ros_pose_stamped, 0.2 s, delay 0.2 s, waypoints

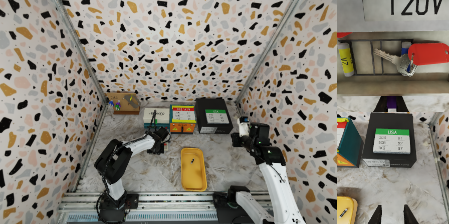R 269 -314 252, 71 0 -70, 0 -100 1, 30. L 277 119 25, 17 0 -99, -2 -100 0, 12. Camera -100 59 905, 63 -2 -78, -1 -100 2
right_pose: {position: {x: 0.2688, y: -0.3142, z: 0.2522}, orientation: {x: 0.923, y: 0.001, z: 0.385, w: 0.003}}
right_gripper: {position: 0.0302}
left_pose: {position: {x: 0.2770, y: 0.1188, z: 0.0254}, orientation: {x: 0.996, y: -0.012, z: 0.084, w: 0.001}}
left_gripper: {position: 0.0119}

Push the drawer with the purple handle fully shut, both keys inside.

right_pose: {position: {x: 0.2688, y: -0.3142, z: 0.2522}, orientation: {x: 0.924, y: -0.001, z: 0.383, w: 0.002}}
right_gripper: {position: 0.0301}
left_pose: {position: {x: 0.3020, y: 0.1186, z: 0.0254}, orientation: {x: 0.990, y: -0.012, z: 0.142, w: 0.002}}
left_gripper: {position: 0.0000}
